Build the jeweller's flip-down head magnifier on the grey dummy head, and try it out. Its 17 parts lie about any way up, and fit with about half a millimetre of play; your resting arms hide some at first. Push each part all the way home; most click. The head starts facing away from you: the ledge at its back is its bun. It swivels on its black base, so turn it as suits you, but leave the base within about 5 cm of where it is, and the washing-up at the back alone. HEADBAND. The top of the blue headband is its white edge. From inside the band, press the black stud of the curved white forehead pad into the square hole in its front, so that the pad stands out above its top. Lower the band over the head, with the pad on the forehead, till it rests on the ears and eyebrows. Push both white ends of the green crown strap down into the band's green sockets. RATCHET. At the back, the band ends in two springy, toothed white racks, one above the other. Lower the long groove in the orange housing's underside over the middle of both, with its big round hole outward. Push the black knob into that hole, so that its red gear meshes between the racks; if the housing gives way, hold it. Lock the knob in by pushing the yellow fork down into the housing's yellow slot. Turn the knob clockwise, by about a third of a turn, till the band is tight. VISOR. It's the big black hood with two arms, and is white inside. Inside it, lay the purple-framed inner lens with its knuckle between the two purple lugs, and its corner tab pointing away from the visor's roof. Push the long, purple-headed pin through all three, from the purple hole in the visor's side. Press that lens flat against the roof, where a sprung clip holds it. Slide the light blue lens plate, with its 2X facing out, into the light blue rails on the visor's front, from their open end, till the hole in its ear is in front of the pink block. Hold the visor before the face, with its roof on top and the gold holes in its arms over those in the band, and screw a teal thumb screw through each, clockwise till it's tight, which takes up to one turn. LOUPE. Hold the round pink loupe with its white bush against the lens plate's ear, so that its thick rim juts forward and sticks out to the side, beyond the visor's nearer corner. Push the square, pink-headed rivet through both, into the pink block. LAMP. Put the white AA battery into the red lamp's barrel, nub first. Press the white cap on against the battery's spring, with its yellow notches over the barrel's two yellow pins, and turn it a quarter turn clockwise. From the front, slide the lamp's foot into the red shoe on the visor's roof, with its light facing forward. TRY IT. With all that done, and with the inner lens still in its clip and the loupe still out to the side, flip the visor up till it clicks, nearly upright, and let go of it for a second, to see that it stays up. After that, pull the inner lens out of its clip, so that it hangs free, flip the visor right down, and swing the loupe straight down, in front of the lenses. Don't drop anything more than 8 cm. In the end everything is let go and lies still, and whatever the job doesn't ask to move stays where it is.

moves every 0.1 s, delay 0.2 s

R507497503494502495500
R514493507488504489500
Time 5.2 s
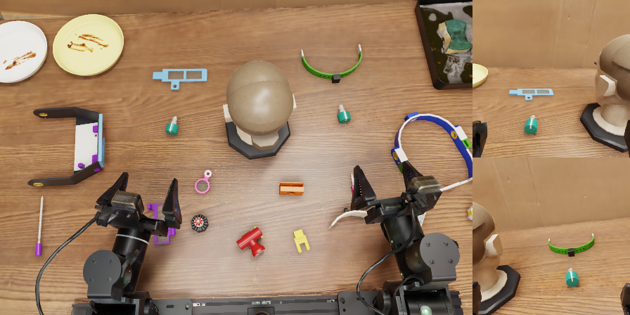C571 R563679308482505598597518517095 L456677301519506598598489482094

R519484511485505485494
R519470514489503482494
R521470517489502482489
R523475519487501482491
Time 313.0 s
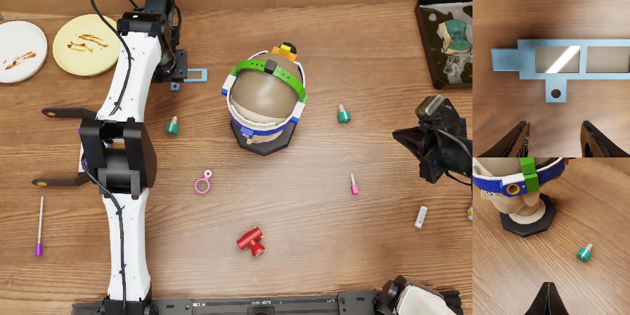C571 R567670320440557556569501573000 L455710372498599516600502501036

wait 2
L500510501
L500517503
L500524501
L499527498496500500500
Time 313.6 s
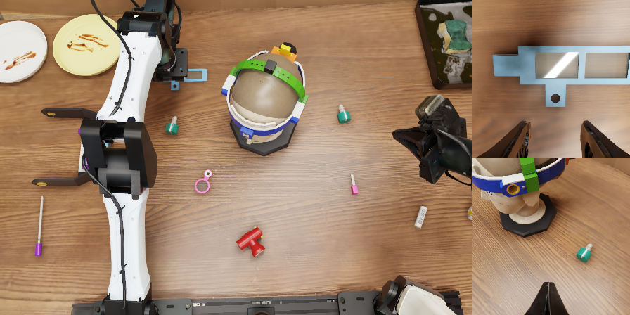C571 R567670320440557556569501573000 L455710374498598519600502501036

L499528496495500500500
L499524496496500500500
L499519497
L499517497
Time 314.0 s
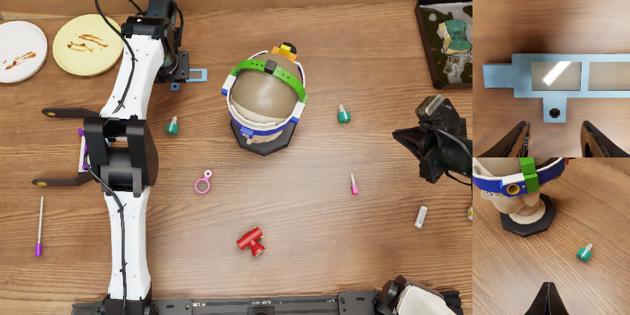C571 R567670320440557556569501573000 L456715375498598518600502501036

L499518497
L499519496
L499519496
L499516495
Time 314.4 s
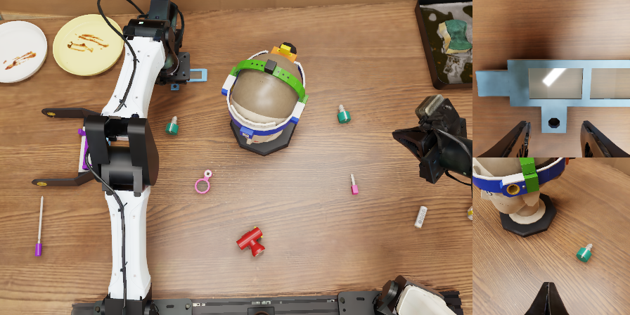C571 R567670320440557556569501573000 L456717376498598519600502501036

L498514495
L498512495
L499512495
L498512495
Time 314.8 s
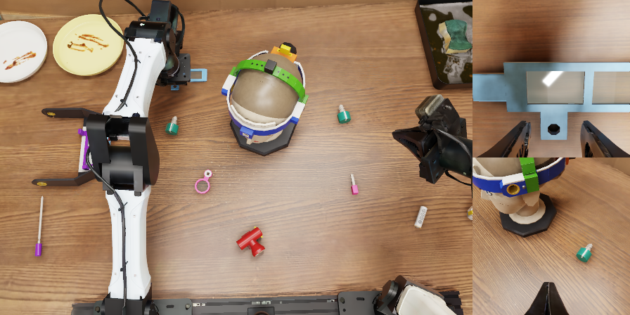C571 R567670320440557556569501573000 L456719376498598519600502501036

L498512495
L499510495
L499506497
L499502499
hold
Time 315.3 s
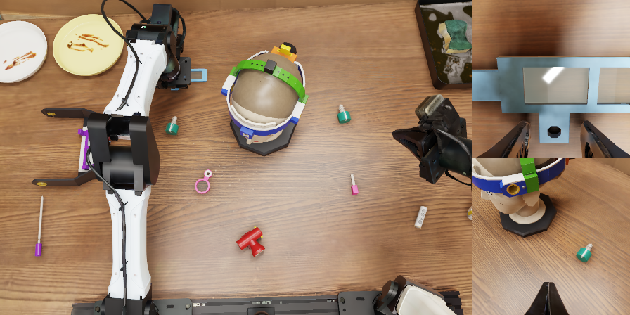C571 R567670320440557556569501573000 L456721375498599517600502501036

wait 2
L499501500
L499501500500500500464
L500500500500500500464
L501500499500500499482
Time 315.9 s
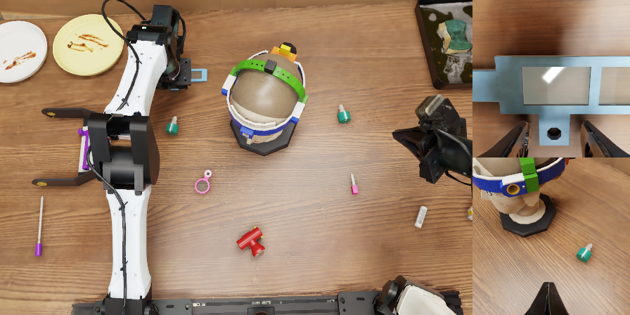C571 R567670320440557556569501573000 L456722375498599516600502501036

L501500500500500499481
L501500499500500499481
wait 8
R492498505500501505514 L504486499500499498504
R485495510499503510506 L506471499501498496500
R480496510497504515500 L507458501503497495500
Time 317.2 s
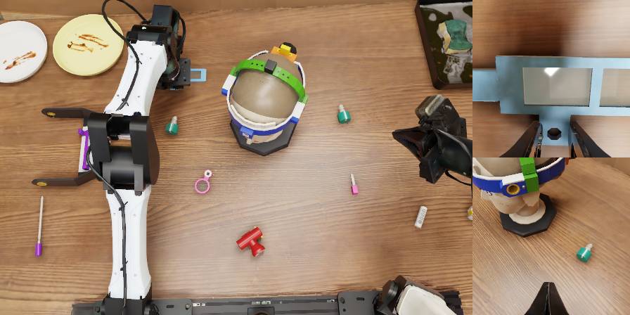C571 R567670320440557557569500573002 L455722375497599517600503501020

R473498506493504520500 L514446508508494490500
R470496504491504522506 L520438510512490486500
R473496500491503520506 L521440508512490486500
R472494498490502521510 L524432505513489483500
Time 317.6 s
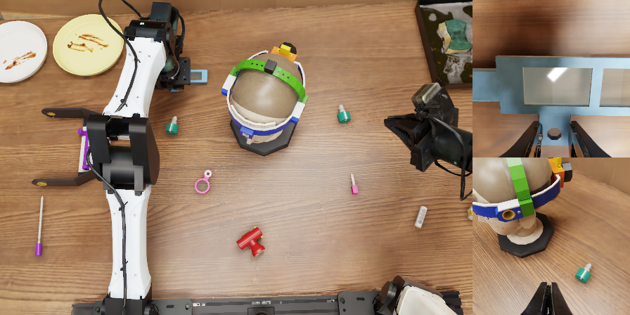C571 R563668326436548560570505571004 L457719372501599512600499504020

R471493497490501521507 L528431501512489481500
R473495496490500519500 L526441498509490483500
R473495493489499520507 L528442495507490482500
R471494492488498520507 L531442493506490480500
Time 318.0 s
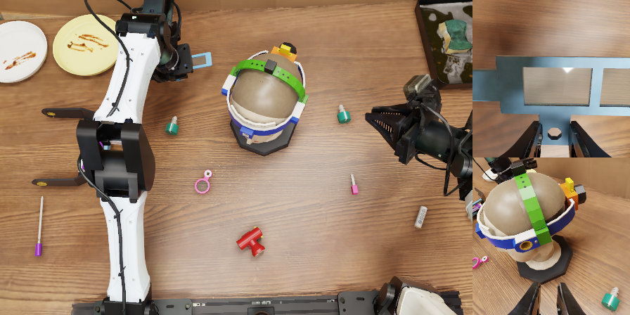C571 R554665328428538558568520570014 L462706373513597521598484513020

R474495490488498518500 L529446493506492482500
R473494488487497518507 L531442491506492480500
R472494487487496518507 L532439488505491479500
R475495487488496516500 L529444489504492481500
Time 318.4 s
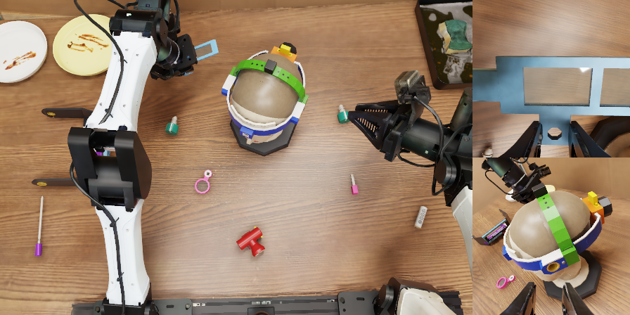C571 R546663328421529554562535571022 L468697371525593525593469522020

R476496484485495516506 L530442487503492480500
R474495483485494516506 L531442484501492478500
R477496484487494514500 L527448484501494480500
R477497481485493514507 L529445482501494479500
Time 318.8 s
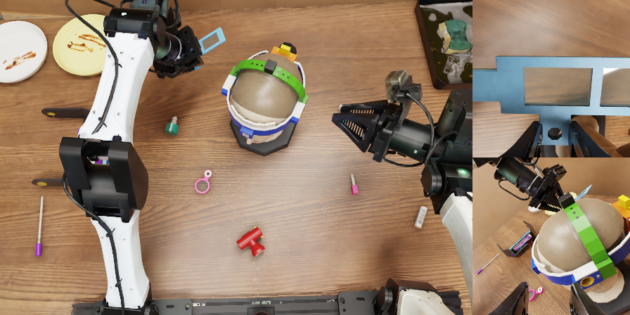C571 R538660325415520548551549571030 L474687368538588528584454530020

R476497479483492514507 L530443479500494478500
R480498481485492512500 L527448480499495481500
R480497478484491511500 L528445478498496479500
R478497476483490511500 L528444475497496478500
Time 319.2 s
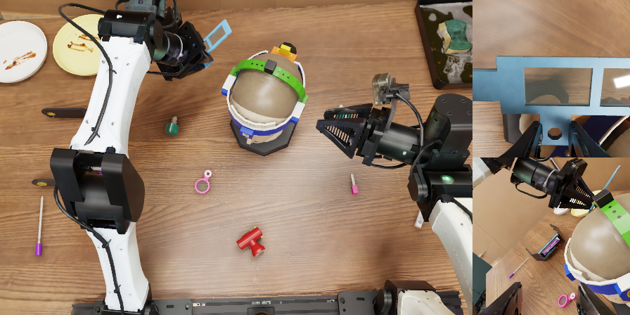C571 R531657321409513539538561569038 L480678364551581529572441537020

R481498478485492509500 L525451477497497481500
R482499475483491509500 L526448474496497480500
R481499473483490509500 L527446470495497478500
R484500477485491507500 L523452474496498481500
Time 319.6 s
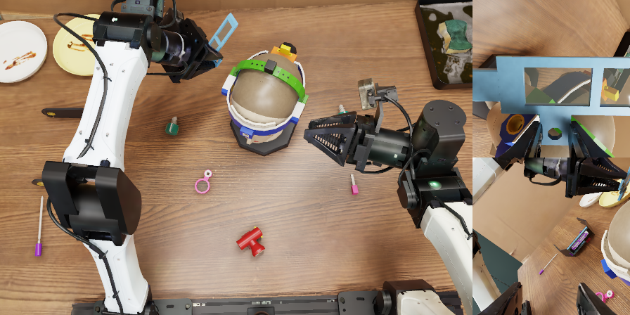C571 R524655315404507528524572565038 L486670360562573528559433544020

R477502483485493505500 L523451471494499480500
R468502488488495504500 L523451468493500479500
R471504493490497503500 L520456470494500482500
R485509502490502501500 L521453466492501480500
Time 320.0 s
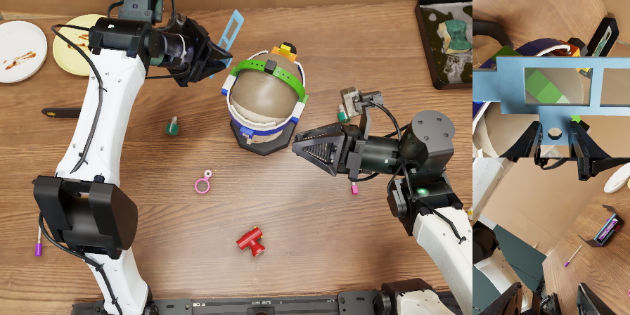C571 R517653308401502515511579560038 L491662354573564525545427551020

R496510507492505500500 L522450461490501478500
R499509507495505500500 L518457468493502482500
R499508505496504500500 L518457464491503482500
R499509505496504499500 L518457460489504480500
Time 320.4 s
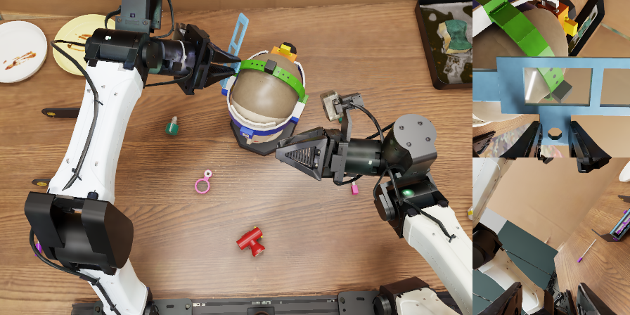C571 R512652306401501511507582557038 L496655347582553521532426560020

R499509504496504499500 L518458451485505478500
R500507504497503499500 L518457447484506477500
R500504503 L515460445483508478500
R500502501 L512465448484508480500
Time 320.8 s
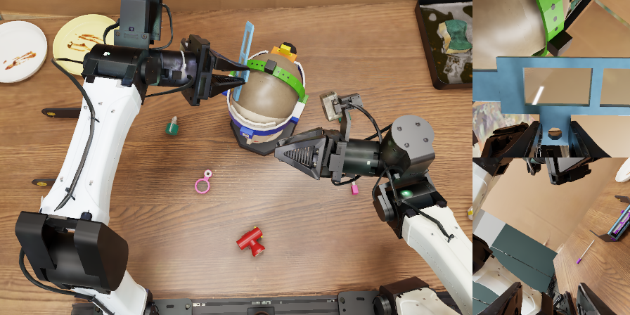C571 R511653306401501514509583554038 L500649338590540515520430568020

L509470455486508483500
L507474460488508486500
L506477465491507489500
L505479469493507490500
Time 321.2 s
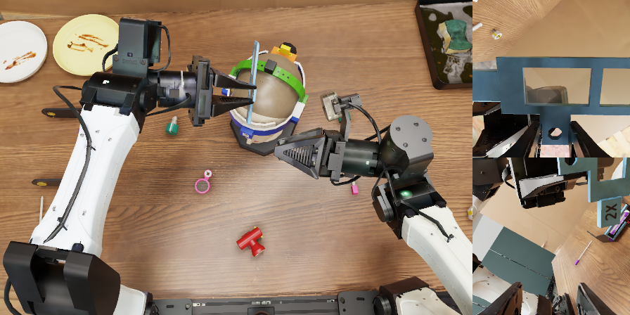C571 R511654307401502515510584553038 L502645327596526506512438578020

L503480472495506492500
L503480474496506493500
L503480476498506493500
L503481477499505493500
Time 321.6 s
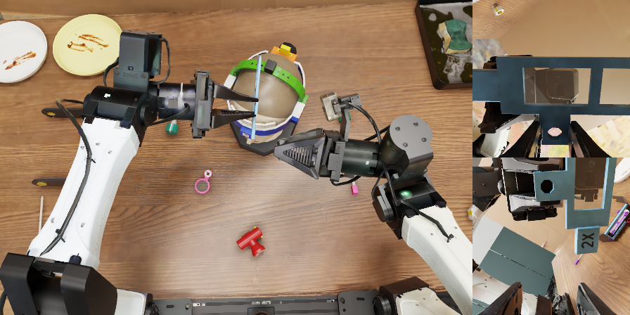C571 R511654307401502515510584553038 L503645321598520501511444582020

L503481477499505493500
L502482477497505494500
L502482481498505495500
L503482484500504496500
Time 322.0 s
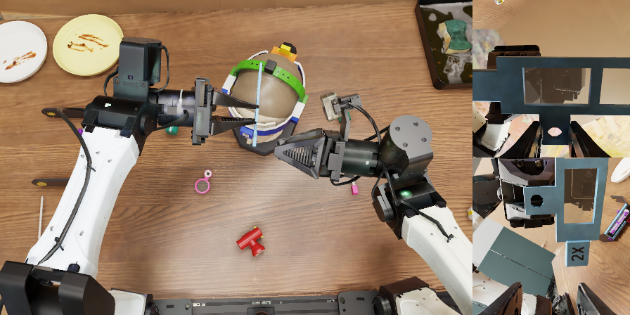C571 R511654307401502515510584553038 L503644318599515498510446584020

L503483486501503497500
L502483486501503497500
L502483487502503497500
L502483487502503497500
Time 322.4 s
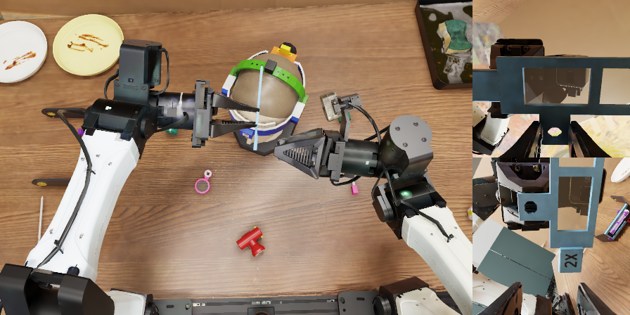C571 R511654307401502515510584553038 L503644317599514497510448585020

L502486489502503497500
L501491494
L500497498
hold
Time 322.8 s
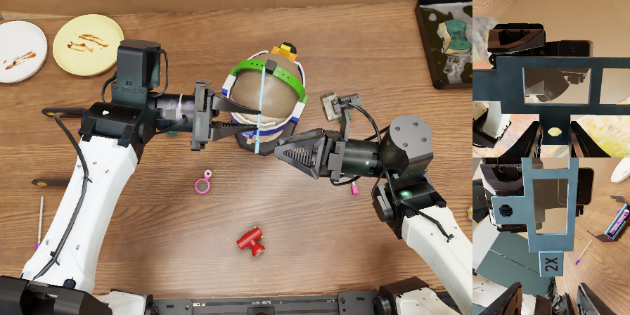C571 R511654307401502515510584553038 L504640314599512495511446584020

hold
hold
R493499501501500501500
R488498501
R486499503
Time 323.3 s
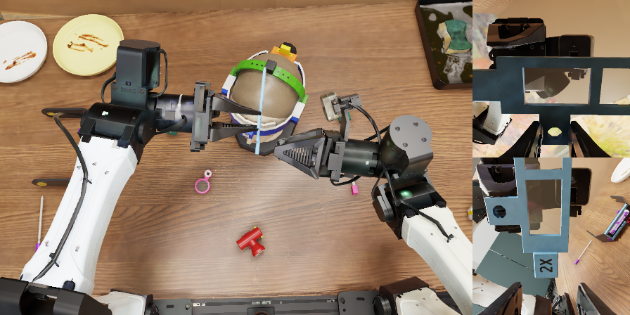C571 R511654307401502515510584553038 L504640313599511494511446584020

R488501507498502501500
R490500509499503502500
R491499509498503502500
R492501509497503501500
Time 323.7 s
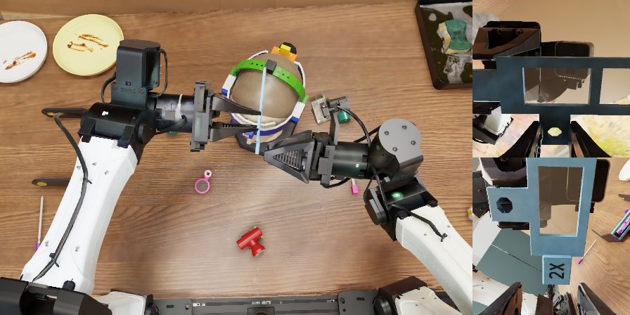C571 R507653305401501512507582556038 L504640313599511494511446584020

R492501509497503501500
R493500509498503501500
R495499508498503501500
R498499508498502500500
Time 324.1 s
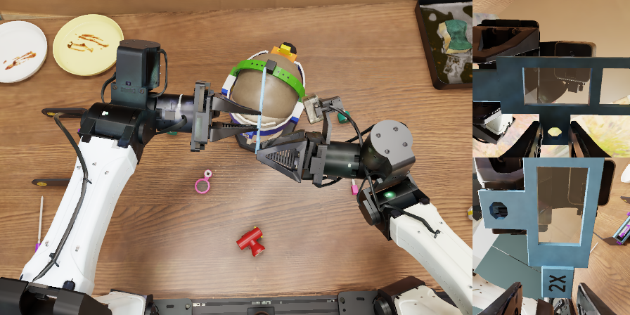C571 R504654306401500513507583556038 L504640313599511494511446584020

R499498507
R499498507
R499497507
R499496506
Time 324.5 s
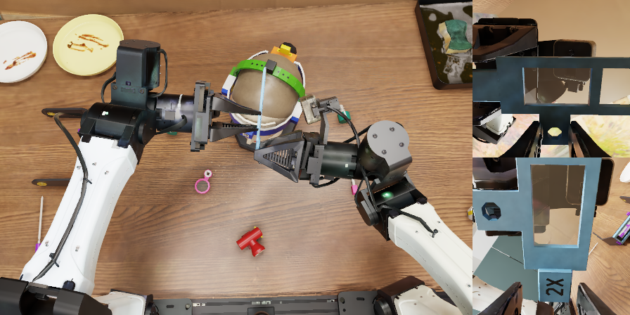C571 R503654306401500513507583555038 L504640313599511494511446584020

R500494505
R500494503
R500497502
hold
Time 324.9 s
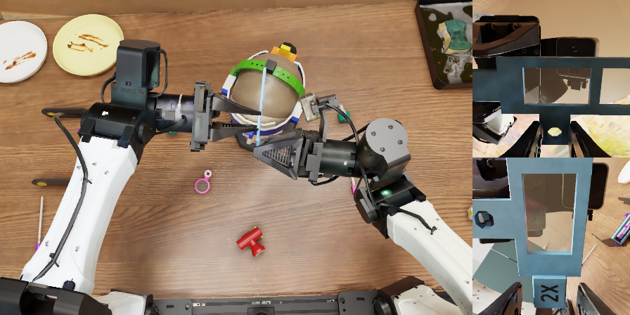C571 R503654307401500514508584554038 L504640313599511494511446584020

hold
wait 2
R500499500500501500462
R500500500500500500462
R500499500501500501482
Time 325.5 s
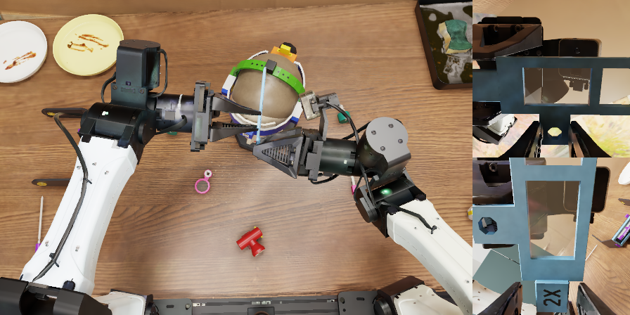C571 R503654307401500514508584554029 L504640313599511494511446584020

R500499500501500501482
R500499499501500501482
hold
hold
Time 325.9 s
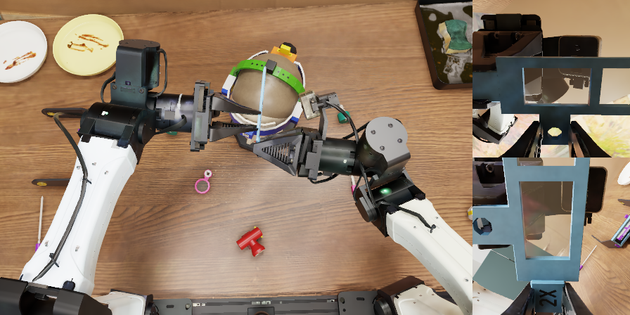C571 R503654308401500515508584554019 L504640313599511494511446583020

hold
hold
hold
L500502501
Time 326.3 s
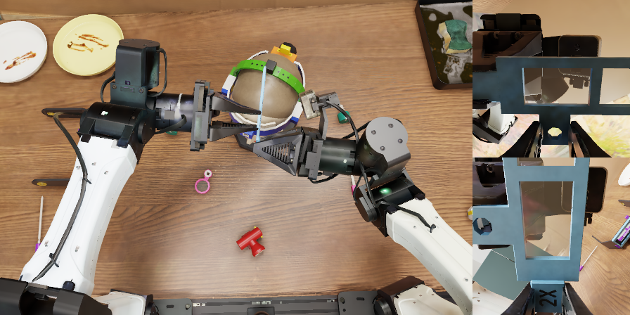C571 R503653308401499515508584554019 L504639313599511494511446583020

hold
hold
hold
hold
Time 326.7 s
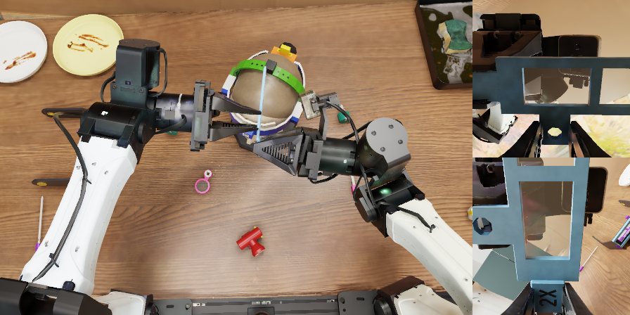C571 R503653308401499515507584554019 L504639313599511494511446583020

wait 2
L500501501500500501515
L500501500500500501515
L500499501501500500509
L500495500
L500495500
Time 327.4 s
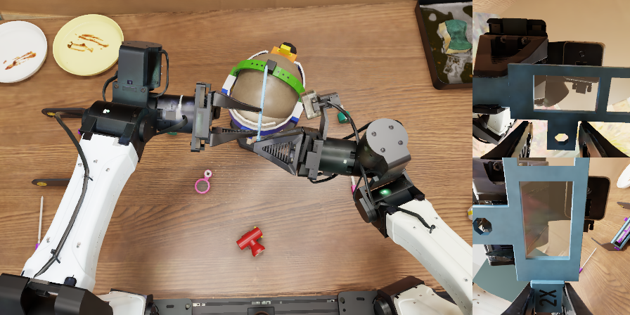C571 R503653308401499516508584554019 L504641313599512494512448585033

L500495500
L494495500
L488495500
L485496501
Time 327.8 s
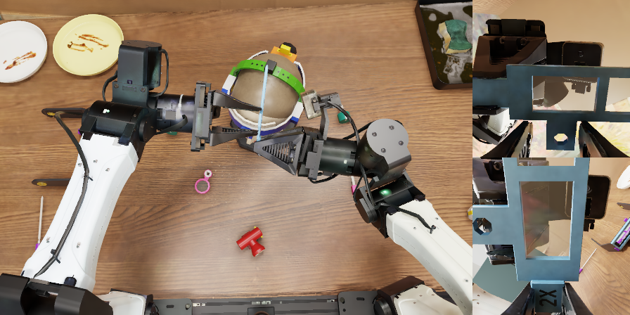C571 R503653308401499516508583555019 L504641313599512494512448585033

R500502501 L483495503506500498500
R500503501 L485493503509501497500
R500502501 L488492501509502496500
R500502502 L489492502509502495500
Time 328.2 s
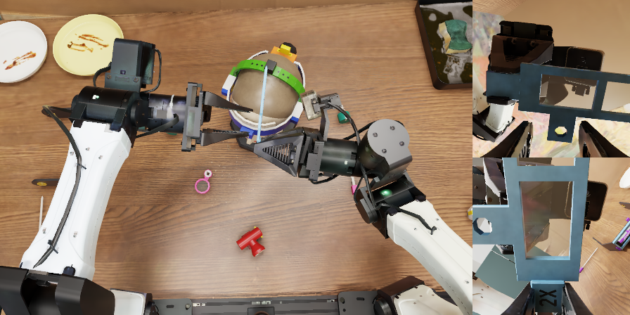C571 R503653307401499515507583556019 L500641313599515494512454588033

R500502502 L490492502508502494500
R500501502 L490491503508501494500
R500501502 L491491503508501494500
R500501502 L493491502507500494500
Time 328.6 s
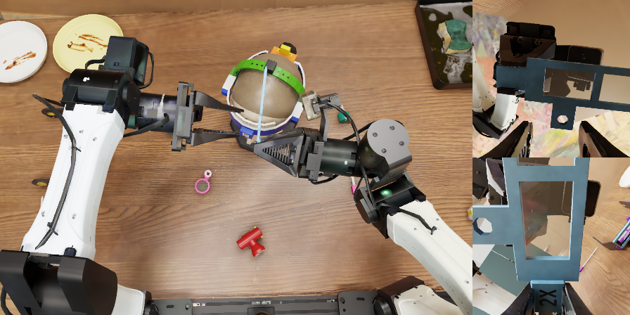C571 R503653307401499515507583555019 L497641313598516493514453587033

R500501502 L496492503507500494500
R500501502 L497492502504500494500
R500501502 L498492501502500495500
L498492502501499495500
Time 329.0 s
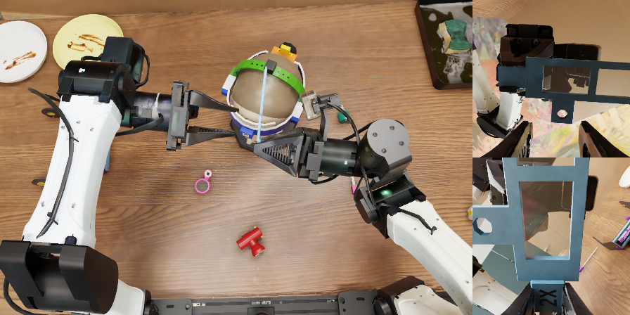C571 R503653307401499515507583555019 L495641313598516493515448584033

L498492502501499495500
L498493500499499496500
L499495499499499497500
L500497499
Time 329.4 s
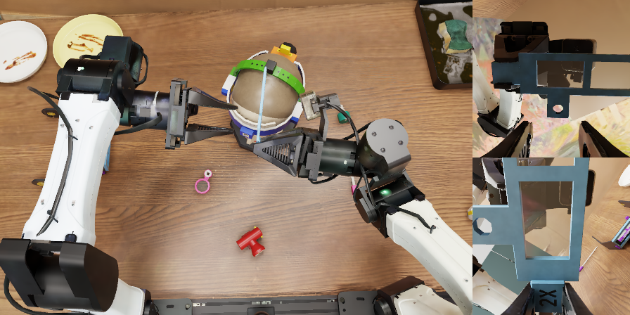C571 R503653308401499515507583555019 L495640314599514493514446583033

L500499498
L500500497
L500500497
L500500497
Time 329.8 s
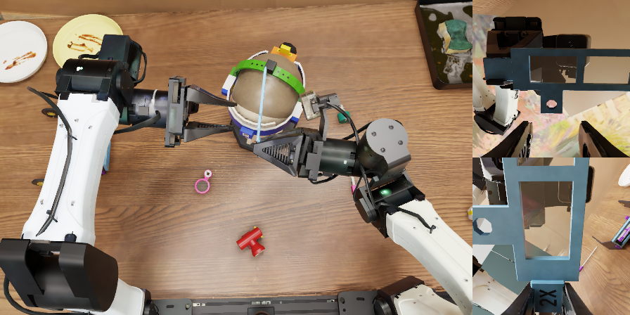C571 R503654308401499515508583555019 L495639315599512494512445583033

L500500497
hold
hold
hold
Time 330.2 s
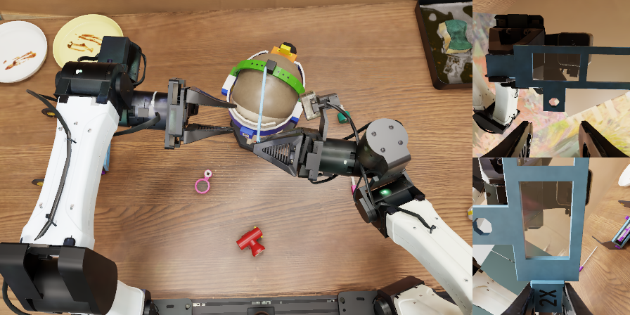C571 R503654308401499515508583555019 L495638314599511494511446584033

hold
R509502512503505497490 L498501501507501500500
R519504523506511494490 L495500501514500499500
R520501524510511494490 L495500502516500499500
R523498526515512493490 L495499503519500499500
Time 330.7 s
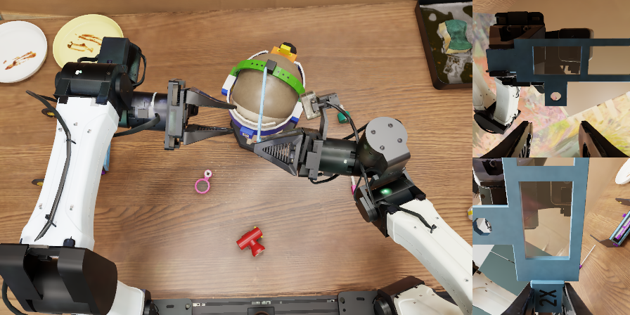C571 R504655309401502517511585552019 L494639313599511494511445583033

R527498528516513491490 L495497501521501499500
R525498525515512492490 L496497501520501499500
R528497524516512490490 L489500511517498505500
R531499524516513488490 L482503519513495511500
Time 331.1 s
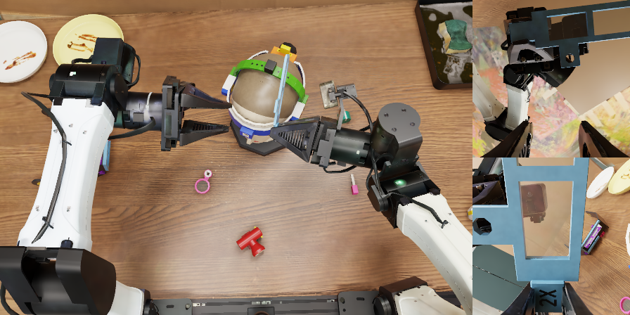C571 R512658317405509529524581554019 L493638314599511496511432573033

R528497521516511489490 L481503521510495513500
R530495520517511488490 L478514523506494516500
R533496519516511487490 L475527525502493518500
R532496517515510487490 L474531524499493517500
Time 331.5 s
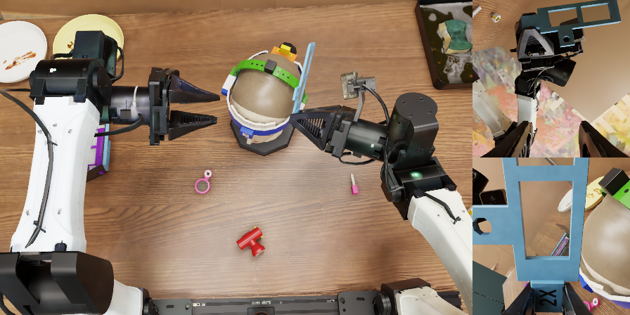C571 R521661325410516541538573556019 L488637317598519503512425565033

R533496514515509486490 L472533523498493518500
R535496513515509485490 L470533522498493519500
R535495511514509485490 L470532520497493518500
R536495509514508483490 L467533519496493518500
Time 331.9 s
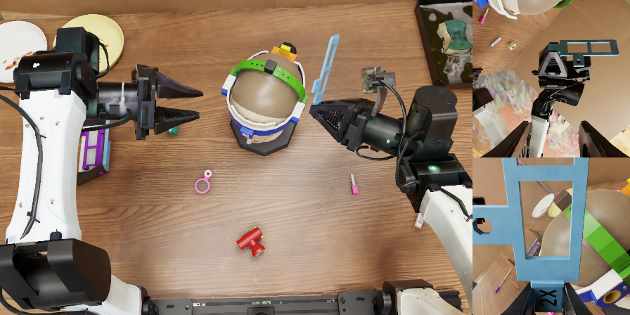C571 R532663330418524551553564555019 L480644323594533511518428567033

R538495507513508482490 L465535518496492518500
R537494507513507482490 L465534517495492518500
R537494504513506481490 L464535514494492518500
R538495502512505481490 L462538513492491518500
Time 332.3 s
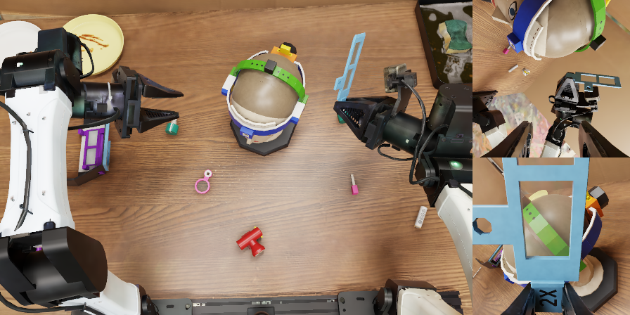C571 R542666333426532559565555552019 L471652326588545516522433571033

R538496500511505481490 L462538512492491517500
R539496497510504480490 L460540508490491517500
R539496494509503479490 L460542505488491516500
R539495493509503478490 L459543504488491516500
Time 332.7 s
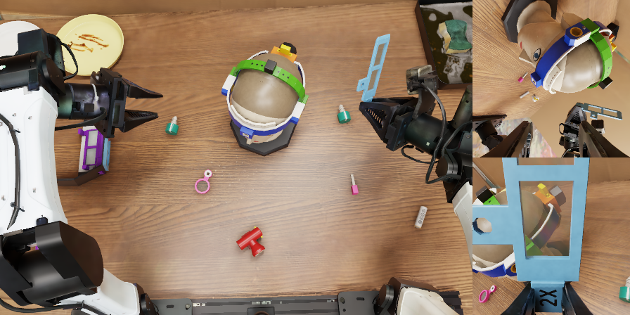C571 R556668333437541566578541548019 L459659330576560524525439576033

R538495490508501478490 L458543503488491516500
R538496486506501478490 L458542500487490516500
R538496485506500478490 L458541499487490516500
R536495481505498477490 L457541496487490515500
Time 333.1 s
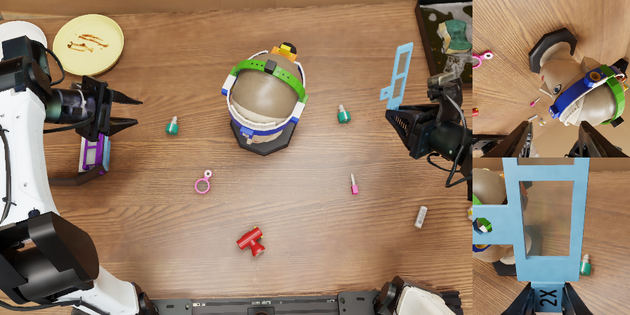C571 R569671330448551568586528544019 L448668331565572526524449582033

R535495478503497477490 L456541494487490515500
R534495476503496477490 L456540492486491515500
R520488490502500481490 L456539490486491515500
R506481502499504485490 L456539488486491515500
